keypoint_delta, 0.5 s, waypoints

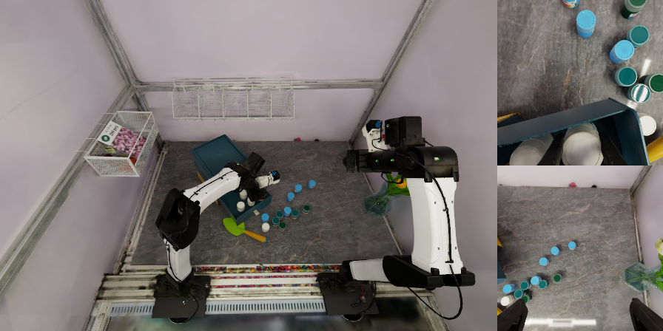R 363 501 421, -1 77 64, 100 0 2, 89. L 58 761 450, 41 90 15, 35 0 -94, 32. Camera 891, 1 78 62, 100 -1 0

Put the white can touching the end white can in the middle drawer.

R499499500502502499502501499 L499510499495501504499502491
